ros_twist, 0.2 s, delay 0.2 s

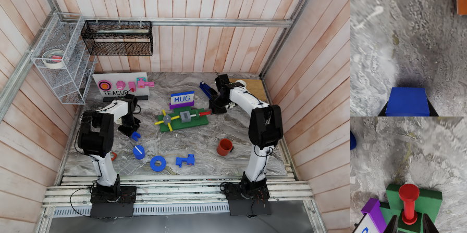R 411 -183 81, 20 22 -96, -96 -17 -24, 31. L 304 250 23, -6 1 -100, 81 -58 -6, 34. Camera -180 50 950, 54 -3 -84, -3 -100 2

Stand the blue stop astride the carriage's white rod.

right_twist: {linear: {x: 0.000, y: 0.000, z: 0.000}, angular: {x: 0.00, y: 0.00, z: 0.00}}
right_gripper: {position: 0.031}
left_twist: {linear: {x: 0.036, y: -0.013, z: 0.008}, angular: {x: 0.00, y: -0.09, z: 1.12}}
left_gripper: {position: 0.000}
